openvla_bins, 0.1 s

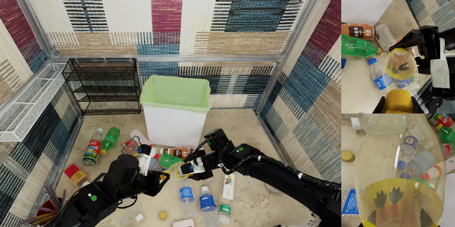R 63 220 685, -72 42 55, -27 -90 33, 53. L -25 217 597, 71 5 71, 71 -13 -70, 29. Camera 804, 1 -70 -71

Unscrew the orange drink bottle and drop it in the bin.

130 128 129 128 125 126 35 123 128 124 128 128 128 0
